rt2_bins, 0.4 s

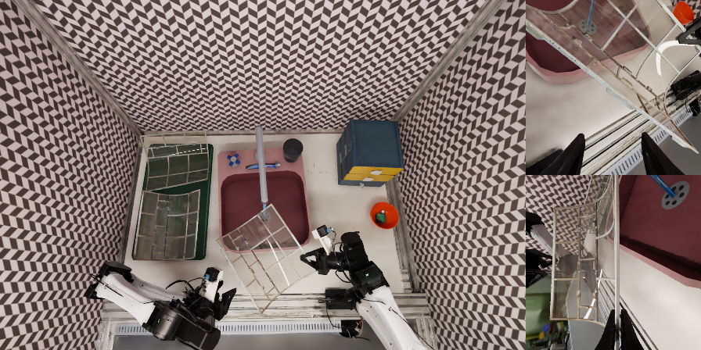R 142 -111 168, 12 88 -45, 37 -46 -81, 2. L 52 146 213, 47 -55 -69, -41 -83 38, 51. Camera 89 27 1150, 35 0 -94, -1 -100 0

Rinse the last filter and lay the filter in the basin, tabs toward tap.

0 122 140 140 122 144 90 255 144 130 144 99 148 173 114
